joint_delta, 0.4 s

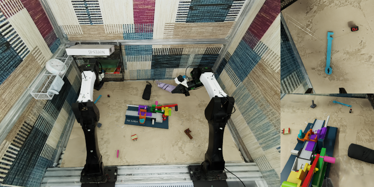R joints 0 132 130 -93 -62 -98, 432 -153 210, -5 89 -46, 100 7 2, 0. L joints 4 135 145 -83 -11 29, 506 377 181, 27 22 -94, -34 -89 -31, 30. Camera -109 69 863, 63 0 -78, -2 -100 -1

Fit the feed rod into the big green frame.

R501501504473501501500 L557545529480541570501
